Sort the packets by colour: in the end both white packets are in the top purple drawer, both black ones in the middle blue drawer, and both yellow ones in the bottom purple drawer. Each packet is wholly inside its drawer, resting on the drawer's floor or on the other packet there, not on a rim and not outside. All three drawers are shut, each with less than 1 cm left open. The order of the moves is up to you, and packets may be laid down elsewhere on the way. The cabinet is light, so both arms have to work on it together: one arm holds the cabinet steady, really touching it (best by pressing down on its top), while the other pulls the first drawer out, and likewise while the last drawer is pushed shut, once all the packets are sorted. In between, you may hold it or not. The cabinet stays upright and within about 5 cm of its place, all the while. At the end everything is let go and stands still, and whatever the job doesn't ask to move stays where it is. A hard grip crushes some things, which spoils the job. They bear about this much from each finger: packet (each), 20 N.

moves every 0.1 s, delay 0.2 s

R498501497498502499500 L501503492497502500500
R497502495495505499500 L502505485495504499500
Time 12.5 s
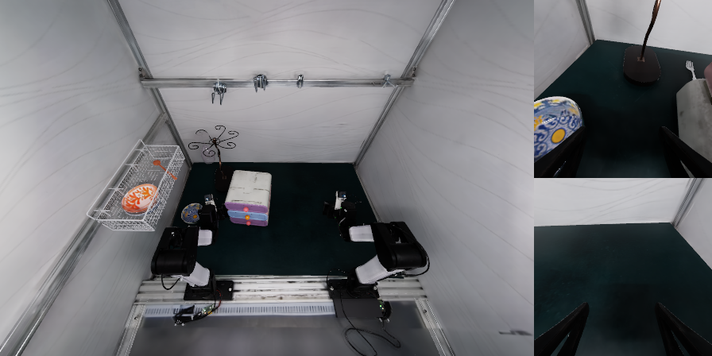C551 R591708377503549587600502496089 L430708372479547586597500523089

R481493494494503498500 L501500469493506499500
R468481496495501498500 L498494457493507500500
R449463500497494498500 L499493448493506500500
R439456500495489498500 L503499443490506500500
R433456497492483497486 L517511441487507500493
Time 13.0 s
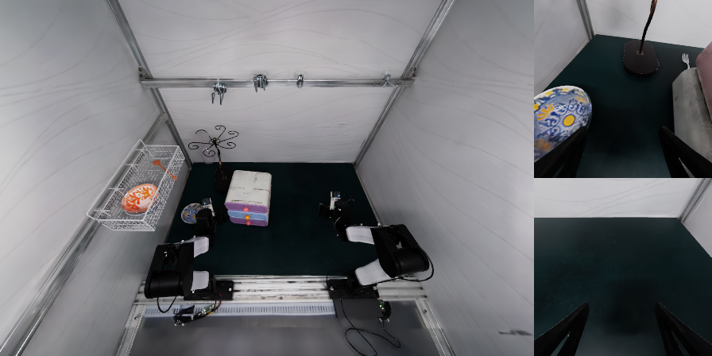C551 R580705376500553585600500500089 L429704361483549586598499520089

R432458493489478496486 L527520440484507501493
R436460490487476494468 L541528447483510501477
R437460487486473493475 L548531454483510502481
R436458487486471493461 L548525466487507501474
R435461486485470492474 L546520476491503500484
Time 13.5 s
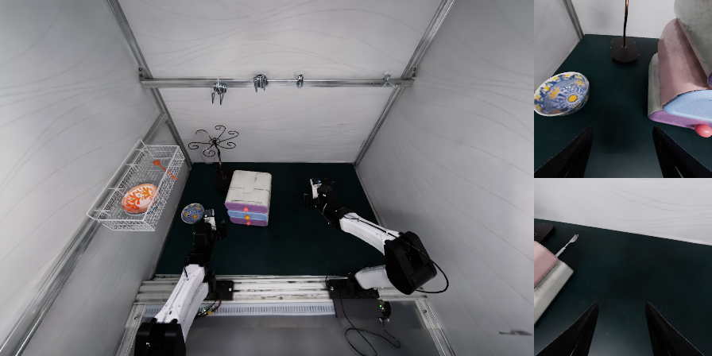C551 R551682378477557579596499528052 L444702343498553585600500502065

R434471486484472492469 L543512485497498499484
R432477485484473491482 L544506492500495498492
R430485487485476491483 L539499498503493497495
R429490489487479492493 L536490504506491494500
R432500491489484493500 L526487507506492494500
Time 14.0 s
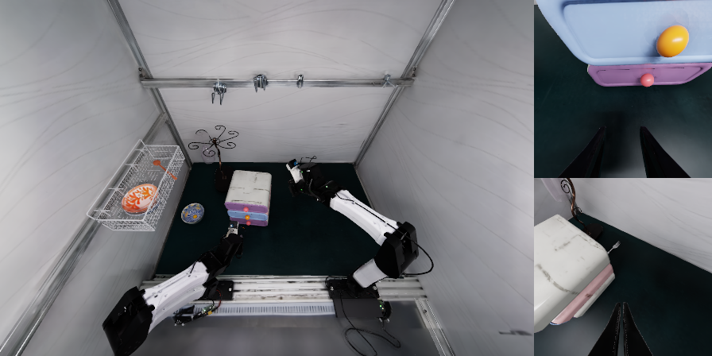C551 R522662380456565562581499559000 L468714332509566574599505484041

R436507492491489493500 L521489506505495495500
R447510493494493494500 L510490506504495496500
R455510495496496496500 L504491506504496497500
R471506496498498498500 L502490506504496497500
R480502499 L501490506504497497500
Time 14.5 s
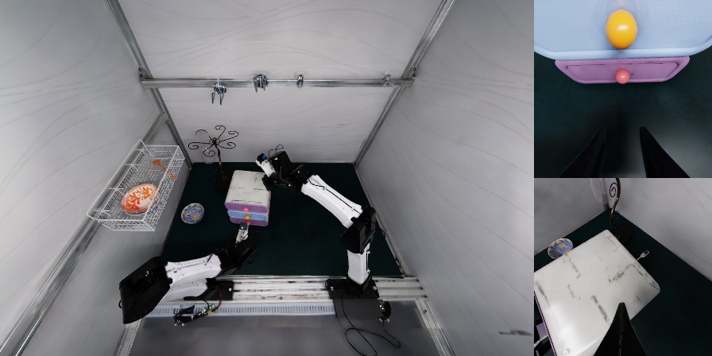C551 R494661379449571548569500573000 L475714331508566575599504487041

R491500500 L501490506504497498500
R495500500 L502490506504497498500
R499502499 L502491505503498498500
R499503498 L502493504502498498500
R499503499 L500497502
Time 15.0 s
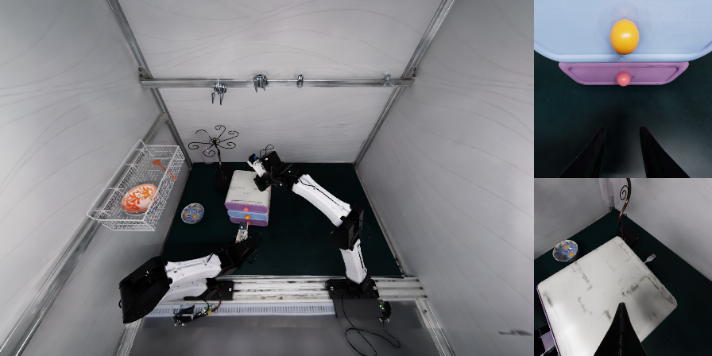C551 R489660379448571548568500573000 L475712332507564576599502489041

R498503499
R498503499
R499503499
R500501499
hold
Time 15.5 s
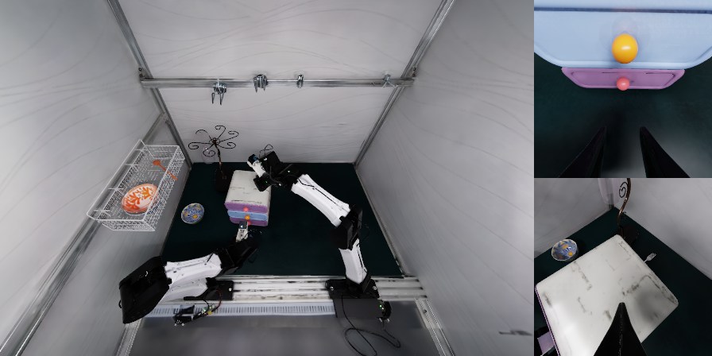C551 R489661379449572548569500573000 L475712333507563577599501490041

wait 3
R497501503501500502500 L505498506502502499504
R495503506502500502500 L509496513505504498500
R495506506502500502500 L509498518506504498509
R495510505 L507502520506504499507
R497515504 L505506518506504500510
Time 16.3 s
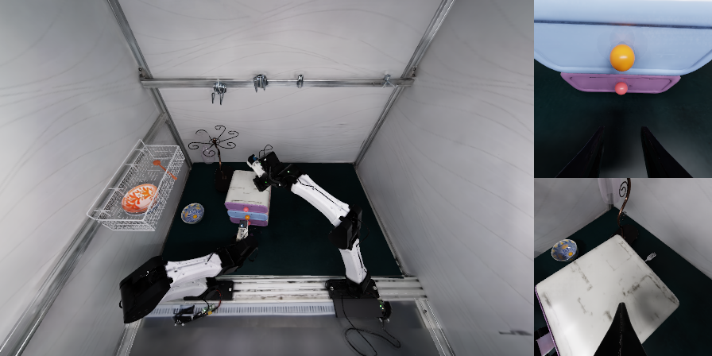C551 R488661380449571549569500573000 L477710336509560580599499490047

R498515503 L504508517506505500507
R498513503 L503506516506504500509
R499509502 L503504517507504500506
R499507502 L503501516508503499500
R500505501502500502500 L502501515508503499500
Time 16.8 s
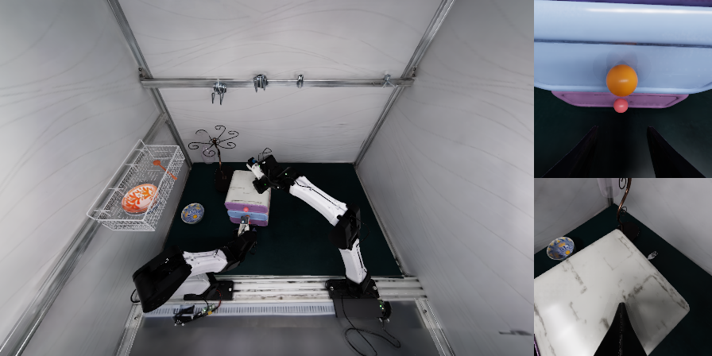C551 R488667380450572548569500573000 L477712343509554584599500490062

R503509498 L502499513508503499500
R506513495498500499500 L503498513509503499500
R507512494497500498500 L503499511509503500500
R507513494497500497500 L502501510508503500500
R507512494497500497500 L499504506506502501500
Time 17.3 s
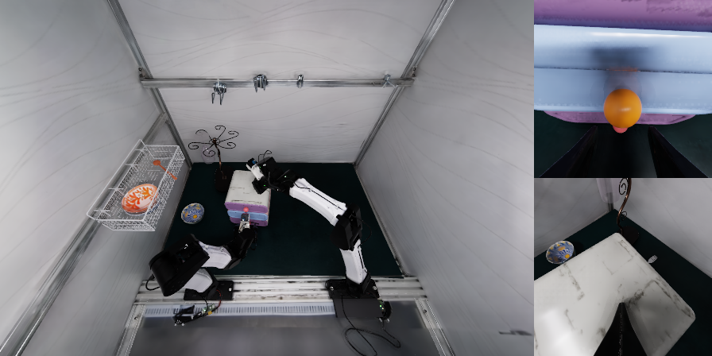C551 R486667381447568550569500572000 L478712349509546588599499490062

R507513494497499496500 L497507503503502501500
R508513494496499496500 L497506500502502502500
R507513494496499496500 L497504499
R507513494496500496500 L498503498
R507512494496500496500 L498503498
